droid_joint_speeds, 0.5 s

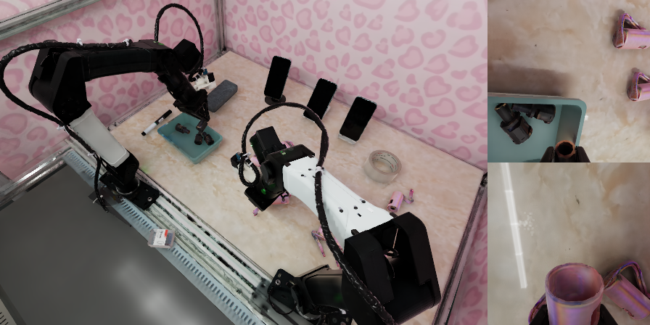R joints 55 76 52 -50 -6 -24, 145 -76 91, 7 28 -96, 98 -19 2, 31. L joints -6 82 60 -53 22 -12, 286 211 118, 20 -40 -89, 1 -91 41, 13. Camera -169 -224 733, 49 31 -81, 53 -84 0

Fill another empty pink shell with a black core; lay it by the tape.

[-0.22, -0.18, -0.27, 0.45, -0.18, 0.21, 1.00, -0.34, -0.18, -0.20, 0.51, -0.10, -0.41, 1.00]
